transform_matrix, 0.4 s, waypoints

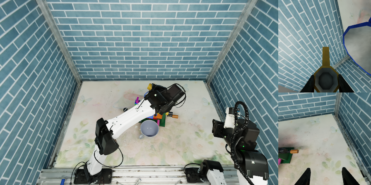R 187 -343 291, 83 -17 -52, -20 -98 0, 52. L 370 -18 338, 90 22 -37, -43 36 -83, 40. Camera -126 62 903, 64 -1 -77, -1 -100 1
right matrix: 0.514 -0.198 0.834 0.187 -0.103 -0.980 -0.169 -0.343 0.851 0.002 -0.524 0.291; gripper: 0.052
left matrix: 0.048 -0.431 0.901 0.370 -0.906 0.360 0.221 -0.018 -0.420 -0.827 -0.373 0.338; gripper: 0.040

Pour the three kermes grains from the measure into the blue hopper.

right matrix: 0.512 -0.203 0.835 0.186 -0.106 -0.979 -0.173 -0.342 0.852 0.000 -0.523 0.291
left matrix: -0.029 -0.615 0.788 0.374 -0.999 0.037 -0.008 -0.010 -0.025 -0.787 -0.616 0.352; gripper: 0.025
